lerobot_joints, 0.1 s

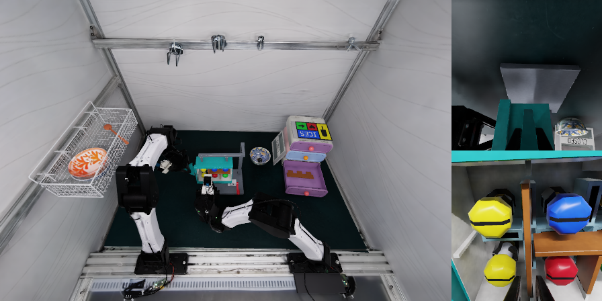R joints 70 135 78 49 70 10, 325 130 119, 100 0 -6, 0 -100 -4, 15. L joints -2 111 97 -77 25 -92, 360 228 145, -3 -42 -91, 100 1 -4, 10. Camera -125 64 865, 64 -2 -76, -1 -100 1
{"right_j1.pos": 70.4, "right_j2.pos": 135.1, "right_j3.pos": 78.0, "right_j4.pos": 48.8, "right_j5.pos": 69.8, "right_j6.pos": 10.1, "right_grip.pos": 17, "left_j1.pos": -1.9, "left_j2.pos": 110.6, "left_j3.pos": 96.9, "left_j4.pos": -77.3, "left_j5.pos": 24.8, "left_j6.pos": -92.0, "left_grip.pos": 11}

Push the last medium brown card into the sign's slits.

{"right_j1.pos": 71.3, "right_j2.pos": 134.2, "right_j3.pos": 76.4, "right_j4.pos": 48.7, "right_j5.pos": 71.4, "right_j6.pos": 9.0, "right_grip.pos": 18, "left_j1.pos": -1.9, "left_j2.pos": 110.2, "left_j3.pos": 96.5, "left_j4.pos": -75.9, "left_j5.pos": 24.8, "left_j6.pos": -91.4, "left_grip.pos": 0}
